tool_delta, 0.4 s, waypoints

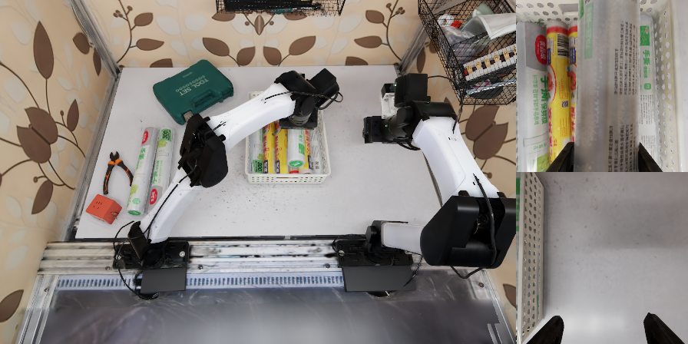R 332 667 488, 2 88 47, 100 -1 -2, 70. L 113 696 555, 6 89 45, 100 -4 -6, 47. Camera 839, 0 88 48, 100 0 0

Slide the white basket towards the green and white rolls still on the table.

R511495496503506497501 L499490501506500500488
